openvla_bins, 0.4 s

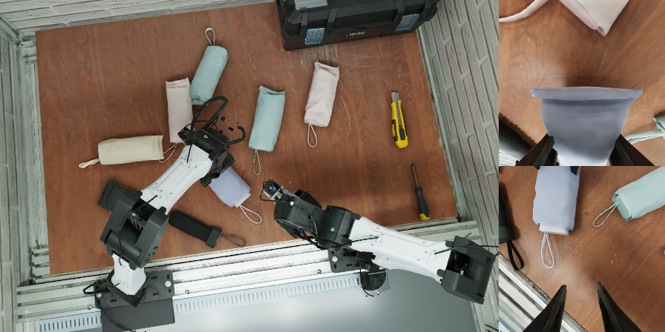R 91 104 1112, -35 -14 93, 65 -74 13, 45. L -97 8 1172, -3 19 98, 74 -65 15, 54. Camera 1193, 1 -18 -98

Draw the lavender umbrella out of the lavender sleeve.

101 135 130 129 128 128 122 121 123 138 127 127 125 119
